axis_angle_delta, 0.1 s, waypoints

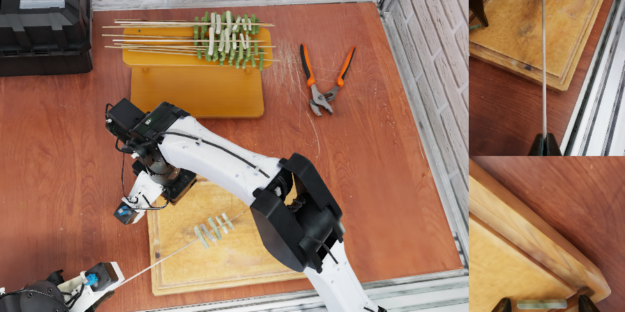R 297 30 35, 0 -1 -100, 65 76 -1, 51. L 89 123 105, 35 -62 -71, -87 -49 0, 1. Camera -4 -5 872, 40 -11 -91, -5 -99 10

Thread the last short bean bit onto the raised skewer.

right position: 0.0 -0.1 0.0; rotation: -0.30 0.30 -0.91 0.5; gripper: 4.4
left position: 0.0 0.0 0.0; rotation: 0.49 -0.15 -0.86 0.4; gripper: 0.0
